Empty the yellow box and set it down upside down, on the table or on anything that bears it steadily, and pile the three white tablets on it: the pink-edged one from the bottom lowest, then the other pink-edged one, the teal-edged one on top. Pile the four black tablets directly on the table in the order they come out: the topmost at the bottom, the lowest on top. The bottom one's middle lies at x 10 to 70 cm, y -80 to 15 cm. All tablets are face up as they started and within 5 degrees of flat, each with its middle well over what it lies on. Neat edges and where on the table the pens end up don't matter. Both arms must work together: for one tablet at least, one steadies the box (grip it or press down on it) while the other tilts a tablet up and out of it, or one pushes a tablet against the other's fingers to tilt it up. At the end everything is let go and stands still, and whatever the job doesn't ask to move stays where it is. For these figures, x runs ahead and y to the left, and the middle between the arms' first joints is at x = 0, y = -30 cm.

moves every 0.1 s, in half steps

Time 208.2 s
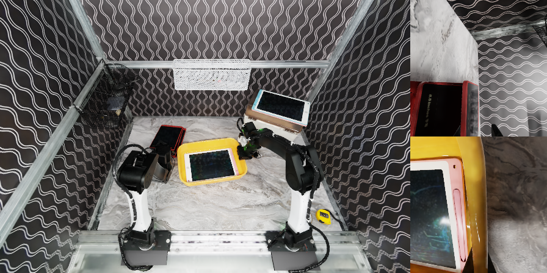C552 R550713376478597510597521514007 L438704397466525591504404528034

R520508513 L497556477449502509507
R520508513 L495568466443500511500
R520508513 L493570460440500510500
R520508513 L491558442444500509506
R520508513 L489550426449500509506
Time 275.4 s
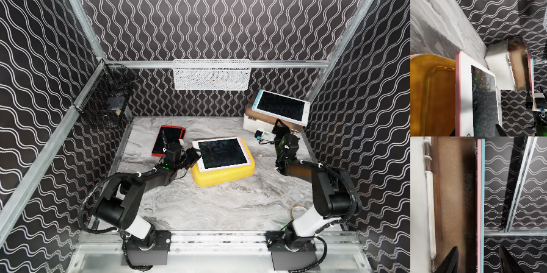C552 R592667400511502599500400502047 L496692370568543560549413507042

R497496500 L410546460477496540508
R500496500 L402536464478494534506
R500496500 L401504445479496526500
R502496499 L405476424482500519500
L391474419478502514500
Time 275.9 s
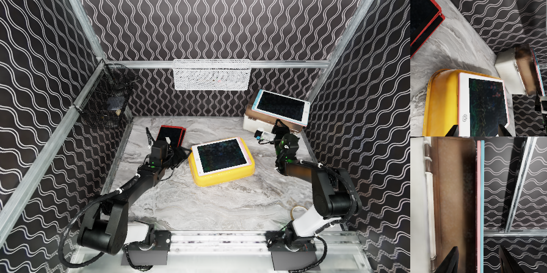C552 R591666400511502599500400502047 L478684367559549565559419508049

L380488428476504511500
L370514438469506509500
L373534438465510507500
L382532434466514501500
L390526438469516499500
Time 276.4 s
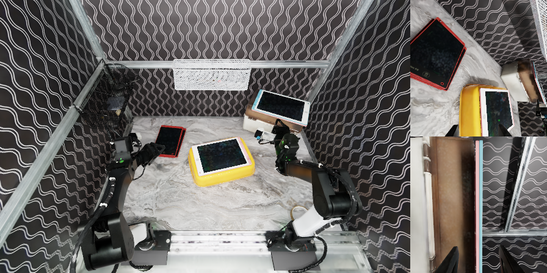C552 R591666400511501599500400501047 L447675366551553568564424511049

L441532439471518495500
L493536440473518491500
L529540443473516488500
L530536450475512487500
L523534457476506488500
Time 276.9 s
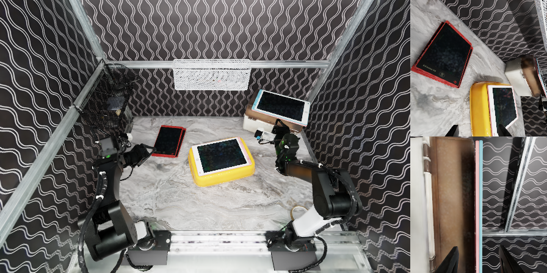C552 R591666400511501599500400501047 L440675363554555564565425510049

L520532460476504488500
L516530465477502490500
L513528470480502490500
L510524477484500492500
L507520482487500492500
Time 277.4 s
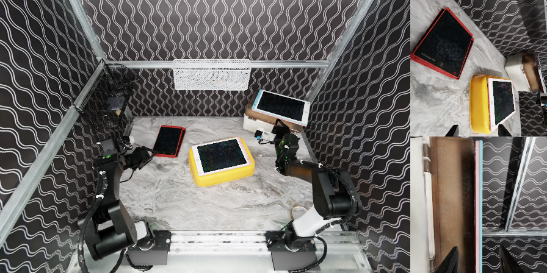C552 R591666400511501599500400501047 L442678359557557559563423513049

L506514488490498497500
L501506494
hold
hold
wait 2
R512502526
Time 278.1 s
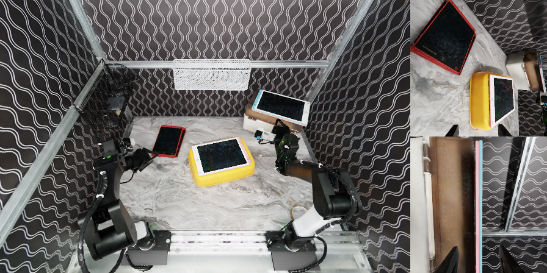C552 R591666400511501599500400501047 L443679358558558557562423516049

R525502553500498500500
R529502571
R537516582
R533528580492496499500
R522530561492496499500
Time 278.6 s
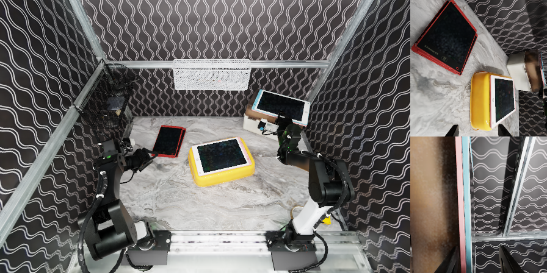C552 R597662413511498599500400498047 L442679358557559557562423517049

R512530539492496499493
R504530522492496499493
R502528519493496500490
R505526516493498500494
R505528514493500500500
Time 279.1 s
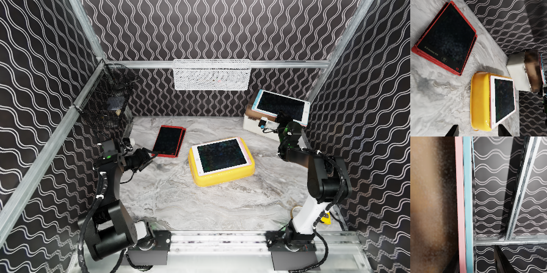C552 R598663416509499600500400499035 L442679358557559557562423517049

R504524512
R504524512
R504524512
R504524509494500499489
R504518505497500500489
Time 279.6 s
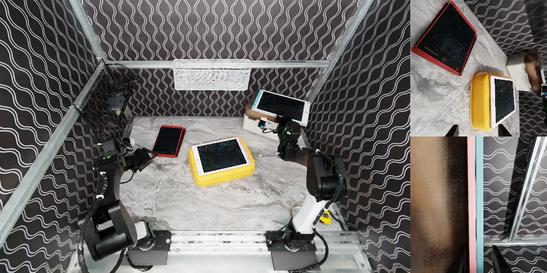C552 R598666417509501600500400501028 L442679358557559557562423517049

R504508502499500498494
hold
hold
R500496500
R500496500502500499476
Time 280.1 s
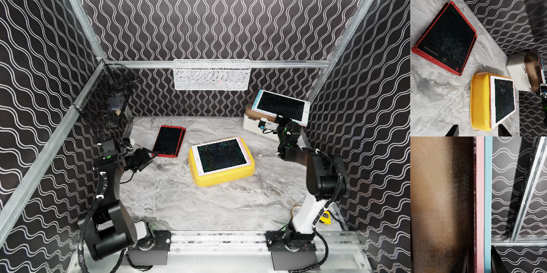C552 R599666417509502600500400502017 L442679358557559557562423517049

R500496500502500499476
R500498500500500500491
R500502500499500498491
R500502500499500498491
R500500500
hold
R500486500
R500472500
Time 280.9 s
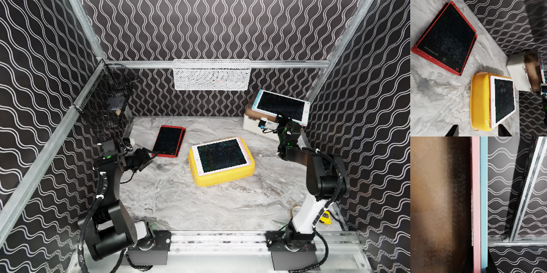C552 R599666417509501600501400501010 L442679358557559557562423517049

R499456498
R498440494
R497428490
R499418488
R499422488509500498491
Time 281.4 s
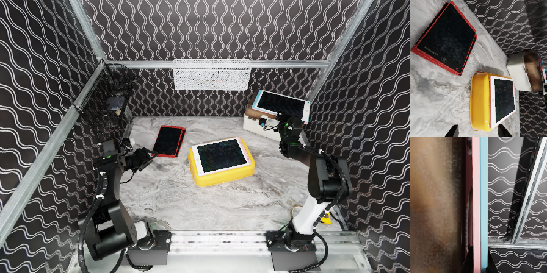C552 R599664418509508599501400508010 L442679358557559557562423517049

R499428488512500499491
R497432490514500499491
R498434491516500498491
R498434491516500498491
R498434491516500498491
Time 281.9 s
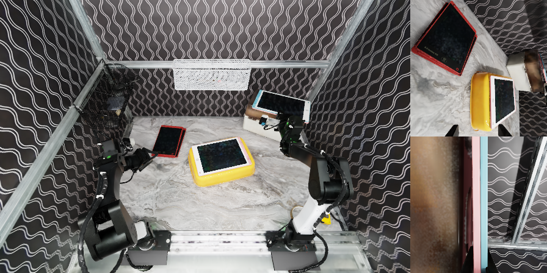C552 R599663417509510599501400510010 L442679358557559557562423517049

R497436492516500498491
R499440496517500500491
R499442498519500498491
R500444500520500500491
R498446501520500500491
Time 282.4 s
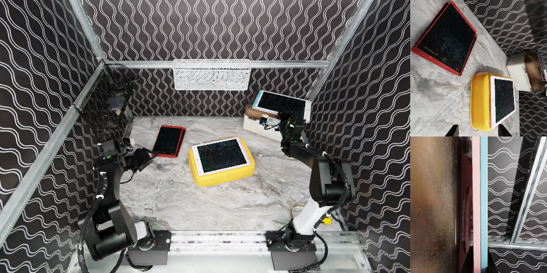C552 R599661417509510599500401510010 L442679358557559557562423517049

R498450501517500500491
R500458500516502501491
R500470500513502500491
R502484499507500500491
hold
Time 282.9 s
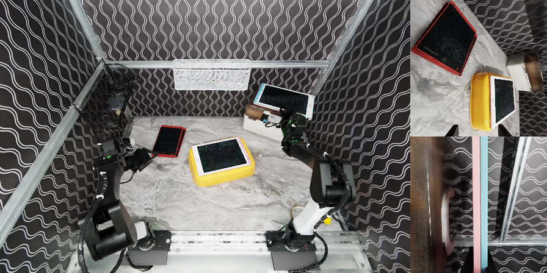C552 R599654417509501600500400501010 L442679358557559557562423517049

R501508502
R498510501
R498510501
R500510500
R500510500
R500510500
R498510501
R500510500
R500508500
R489498478
R477488457
R465484434497494500491
R451488419497488500491
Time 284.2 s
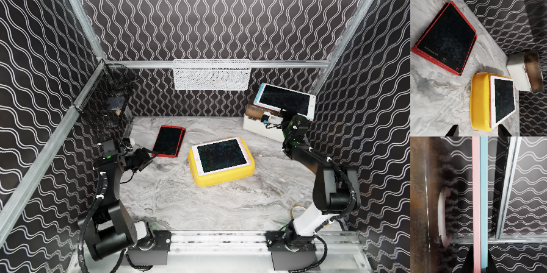C552 R596650410507500600500400500010 L442679358557559557562423517049

R444498419496484501491
R442516423493482500491
R439530426490480500491
R437538427487478500491
R434540430487476500491
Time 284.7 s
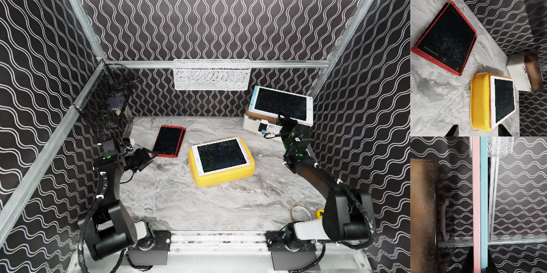C552 R586645395497497600500400497010 L442679358557559557562423517049

R431538432489474498491
R429538433489474498491
R421544439486474498491
R418550444486474498491
R417556450486474498491
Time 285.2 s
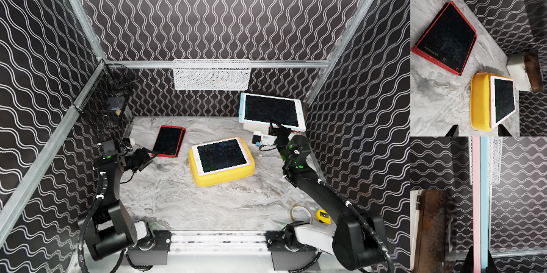C552 R572644382481496598501400496010 L442679358557559557562423517049

R417564457485476496491
R417566463485476496491
R415566467485478496491
R415564471486480495491
R418562474488482497491
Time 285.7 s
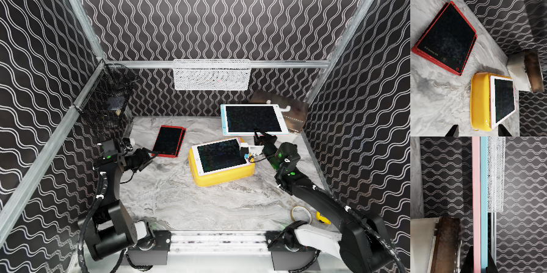C552 R553649374463500593500400500010 L442679358557559557562423517049

R420562480489484496491
R424570485489486496491
R424578485489486496491
R425578484489486496491
R431582479490486497491
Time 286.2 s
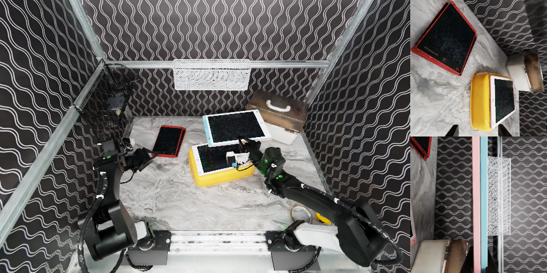C552 R537657369451504587498400504010 L442679358557559557562423517049

R438582474492488499491
R445586471492488499491
R464596469490494500491
R481600469490498500491
R497600470490500500491
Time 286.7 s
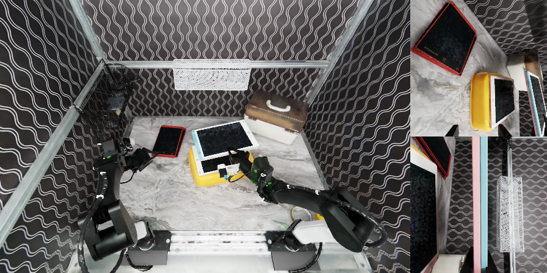C552 R527671363444509582495400508010 L442679358557559557562423517049

R501576479491502502491
R503564488494502502491
R503554490496504505491
R503554490496502505491
R504560489494502502491
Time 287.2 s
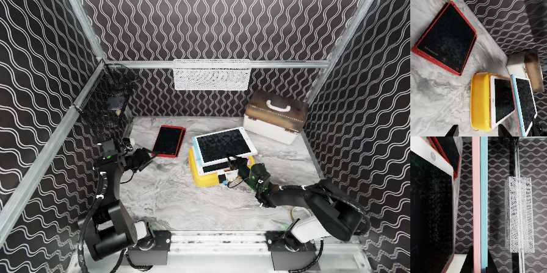C552 R527680361444511582495401510010 L442679358557559557562423517049

R504554489493502500491
R504548489494502502491
R503544488494502502491
R503546488493502500491
R505550486492502499491
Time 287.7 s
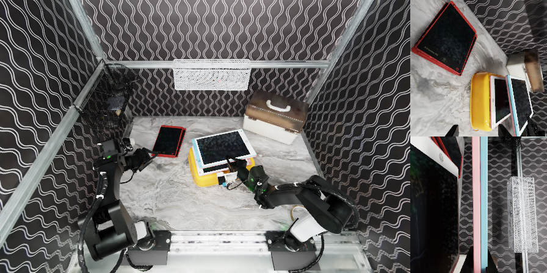C552 R527684361444510582496401510010 L442679358557559557562423517049

R506552488492502499491
R507548490492502499491
R507542490493502498491
R506536488493502498491
R509534488493502498491
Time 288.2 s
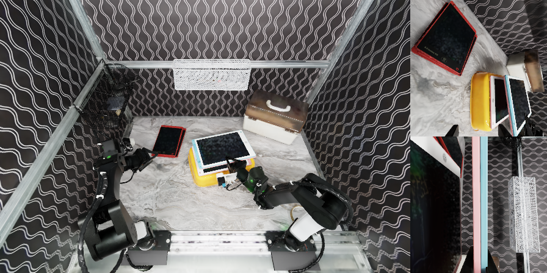C552 R527685361444510582497401510010 L442679358557559557562423517049

R509536488492502496491
R509538488492500496491
R506536491492500496491
R502524493493500498491
R500508497
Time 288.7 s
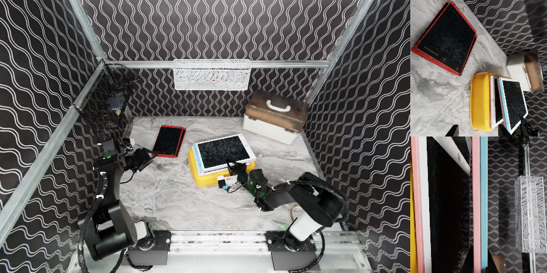C552 R528690359444514582495401513010 L442679358557559557562423516049

hold
hold
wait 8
R498510504
R497526510
R496534508504500502491
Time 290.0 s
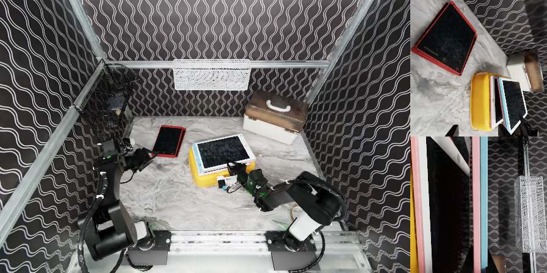C552 R527692359444513582496401513010 L442679358557559557562423516049

R498542507505500504491
R500542503498500501491
R501538502492500499491
R502540499486500495491
R502544499482498493491
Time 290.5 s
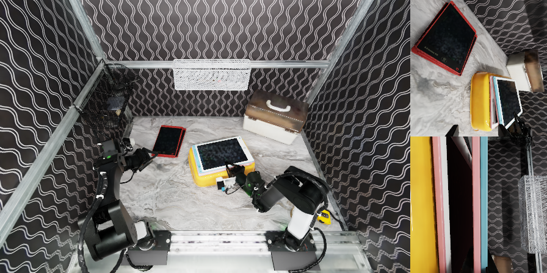C552 R527696360444513582497401514010 L442679358557559557562423516049

R503550498481498492491
R505558496477498490491
R505566494466498485514
R506574491454498479511
R507574490443498478522
R509572488436498476512
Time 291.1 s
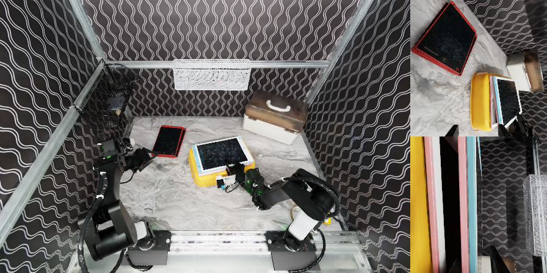C552 R526694361444520581496402521030 L442679358557559557562423516049

R510574487433498475517
R514578485432498474510
R518584474435500474508
R522584466439500476500
R523582455445500477500
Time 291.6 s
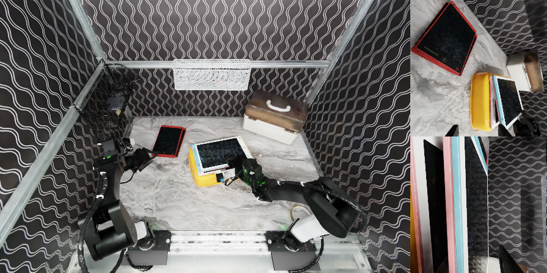C552 R526693362446538575492409540045 L442679358557559557562423516049

R524578449446498478500
R526570435449498479505
R527564427450498480505
R523542427458496484508
R514526426464494485505
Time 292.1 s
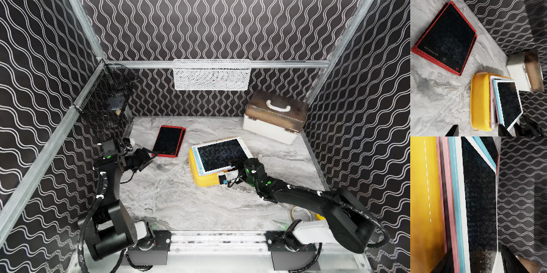C552 R529691355448548570490415551054 L442679358557559557562423516049

R528516421468494487500
R543510417471496485500
R556502422470498483500
R562516426465498477500
R572542433460498470500
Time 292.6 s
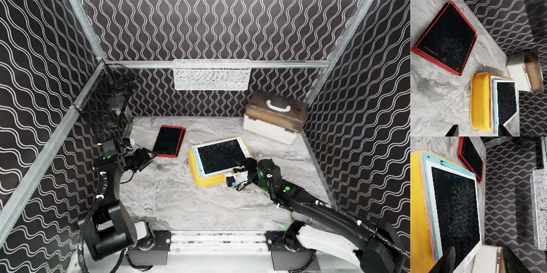C552 R534673346444540572496412547055 L442679358557559557562423516049

R577562439459498469500
R578580444459496469500
R555592451459494469500
R544590452460492470500
R538590454459490473500
